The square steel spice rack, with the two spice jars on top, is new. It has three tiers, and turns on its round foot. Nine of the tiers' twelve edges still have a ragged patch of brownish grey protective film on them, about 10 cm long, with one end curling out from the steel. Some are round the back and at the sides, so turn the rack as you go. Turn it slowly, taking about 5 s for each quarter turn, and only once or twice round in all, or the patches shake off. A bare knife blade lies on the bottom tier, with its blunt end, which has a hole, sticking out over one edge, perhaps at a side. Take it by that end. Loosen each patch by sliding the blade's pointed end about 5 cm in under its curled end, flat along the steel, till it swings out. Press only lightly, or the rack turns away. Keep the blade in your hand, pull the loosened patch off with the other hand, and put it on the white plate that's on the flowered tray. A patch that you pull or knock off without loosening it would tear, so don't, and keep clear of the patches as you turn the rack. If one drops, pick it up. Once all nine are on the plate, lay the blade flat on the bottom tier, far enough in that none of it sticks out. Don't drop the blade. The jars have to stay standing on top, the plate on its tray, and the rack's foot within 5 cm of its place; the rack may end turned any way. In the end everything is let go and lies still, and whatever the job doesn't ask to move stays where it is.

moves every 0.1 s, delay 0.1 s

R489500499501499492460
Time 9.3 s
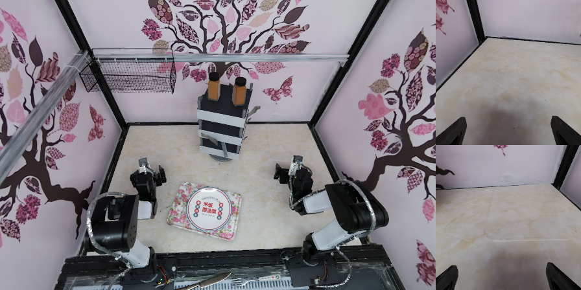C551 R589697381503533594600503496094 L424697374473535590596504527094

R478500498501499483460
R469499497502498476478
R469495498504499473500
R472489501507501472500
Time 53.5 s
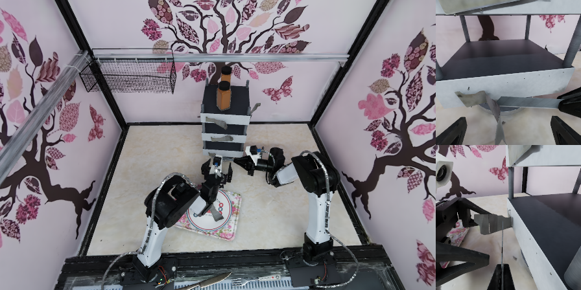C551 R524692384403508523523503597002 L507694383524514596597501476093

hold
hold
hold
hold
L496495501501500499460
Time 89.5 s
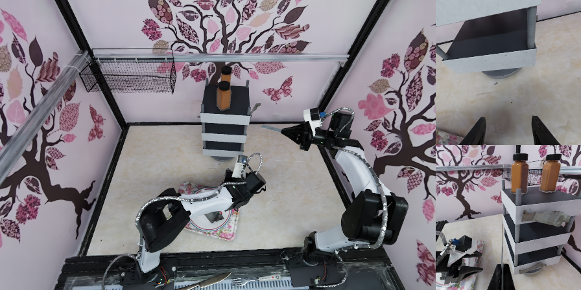C551 R564632377404507526526503596002 L522685366493548587598519497050

L518489531524480497500
L517490530523480497500
L516490531523480497500
L516491531522481497500
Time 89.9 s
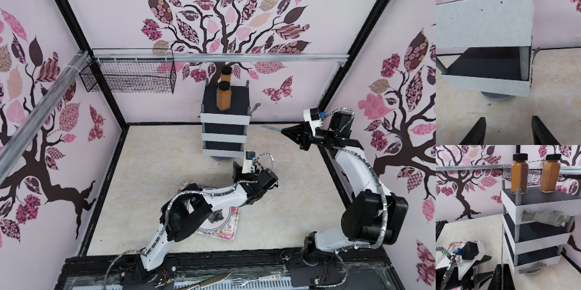C551 R564632377404507526526503596002 L530682376480529593598513517050

L508493533519483497500
L500496533514486499500
L493497531510489501500
L491498525507491502500
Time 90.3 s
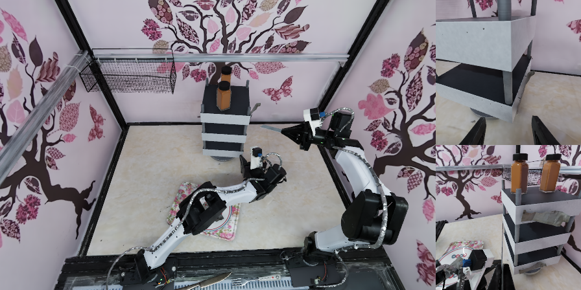C551 R564632377404507526526503596002 L535680385469514594595503531050

L491500520504494502500
L493503516502496502500
L493504516501498502500
L493506516500498502500
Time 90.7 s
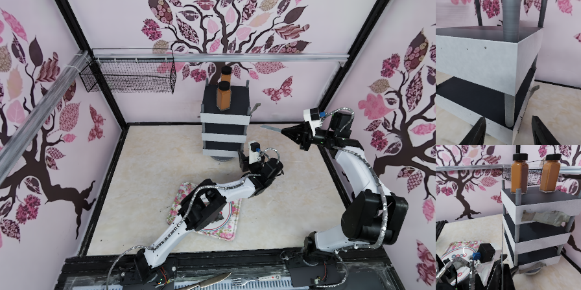C551 R564632377404507526526503596002 L533677390465509593594500535050

L493508516499498503500
L495510515499499503500
L497511514499500503500
L497512514498500503500
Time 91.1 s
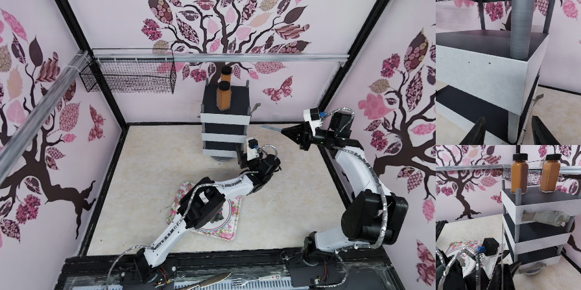C551 R564632377404507526526503596002 L531676393463508593593499537050

L498512512498500503500
L499512510498500503500
L500513508498500503500
L501513507498501503500
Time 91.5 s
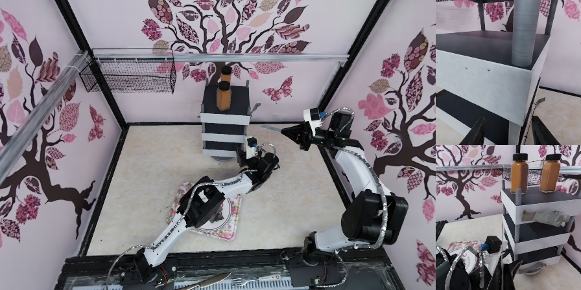C551 R564632377404507526526503596002 L530675395463508592593498537050

L501513507498501503500
L501513507498500503500
L500512506498500503500
L499507504
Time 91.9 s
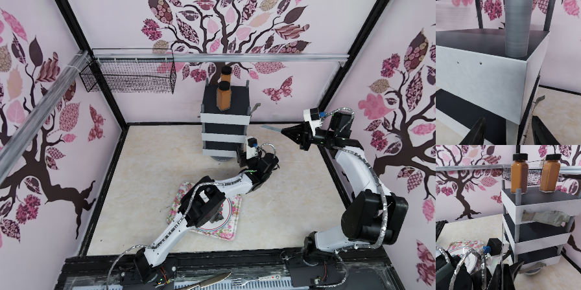C551 R564632377404507526526503596002 L531678396463508593593500537050

L499502501
hold
hold
hold
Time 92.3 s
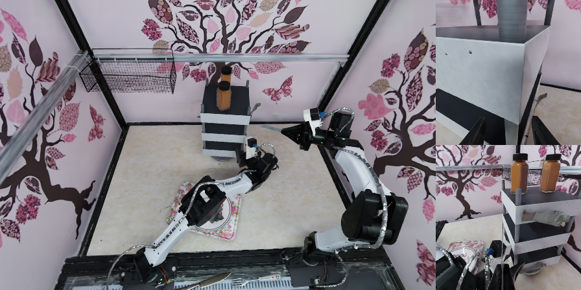C551 R564632377404507526526503596002 L530679396463509593593502537050

L501494498501500499470
L501488497501500498470
L500487496501500498485
L499486496502501497500
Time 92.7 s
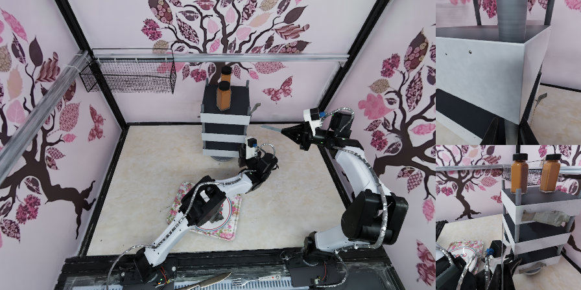C551 R564632377404507526526503596002 L530679396463509592593502537021

L498485495502502497500
L497485494502503497500
L495482493502504497500
L494479492503505496500
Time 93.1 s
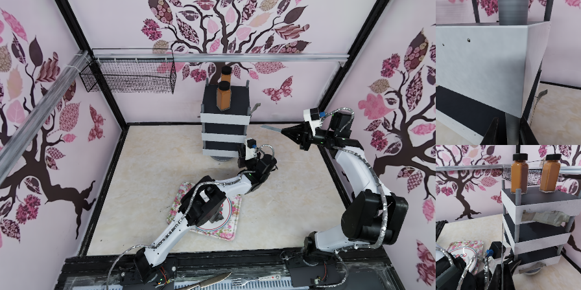C551 R564632377404507526526503596002 L530681396465510593594503535021

L491478491503506496500
L489478490504506496500
L488478491504507496500
L487478491504508496500
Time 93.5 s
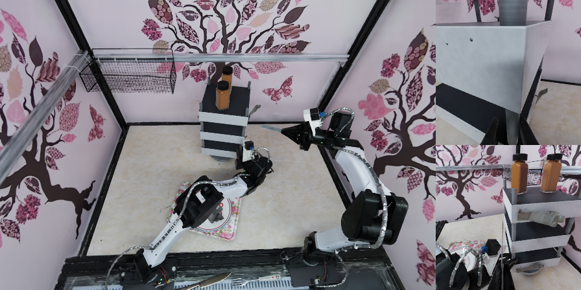C551 R564632377404507526526503596002 L528680394472510595596503528021

L485479492504508496500
L484479492504508496500
L484479493504508496500
L484479494504508496500
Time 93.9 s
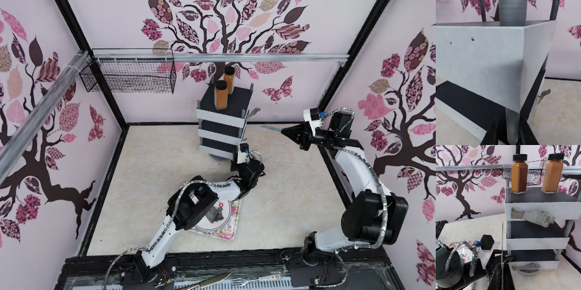C551 R564632377404507526526503596002 L525680391481511598598503519021

L484479495504508496500
L483479495504508496500
L483479496504508496500
L482479496504508496500
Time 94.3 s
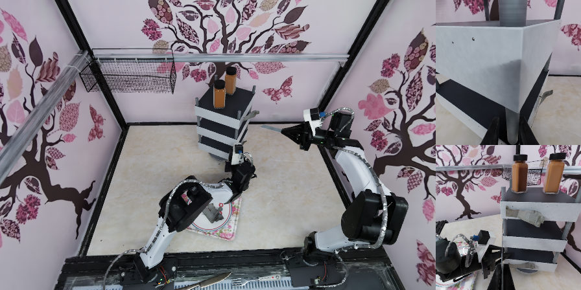C551 R564632377404507526526503596002 L521681390490511599600503509021

L482480497504508496500
L481480497504508496500
L481480498505508496500
L480480499505507496500
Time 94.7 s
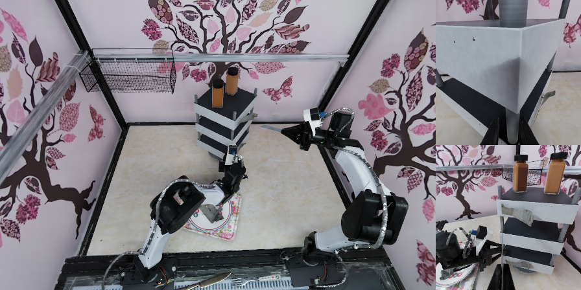C551 R564632377404507526526503596002 L517681389500512599600503500021

L480480500505507496500
L479480500504507496500
L478480501504507496500
L478480501505507497500
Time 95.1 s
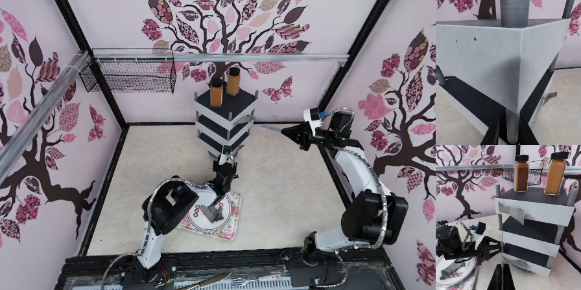C551 R564632377404507526526503596002 L513681388510513599599502490021

L478481502505507497500
L479481502505507497500
L480481503505508496500
L480481503505508497500
